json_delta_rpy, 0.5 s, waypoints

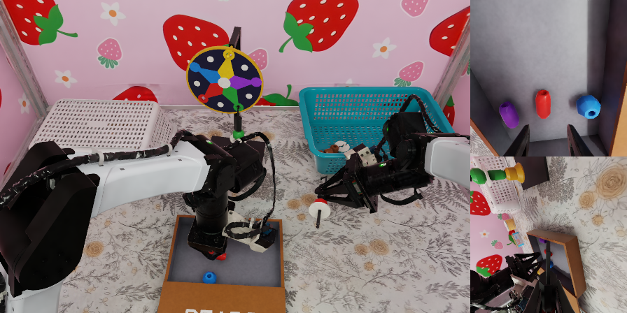R 334 -172 132, 17 79 -59, -29 -53 -80, 14. L 256 46 62, -1 1 -100, -97 22 2, 39. Camera -119 0 714, 69 1 -73, 1 -100 0

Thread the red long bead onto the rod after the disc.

{"right": {"position": {"x": 0.3, "y": 0.0, "z": 0.1}, "grip": 0.00}, "left": {"position": {"x": 4.3, "y": -5.5, "z": -24.3}, "rotation": {"roll": -0.9, "pitch": -0.9, "yaw": 0.5}, "grip": 0.40}}
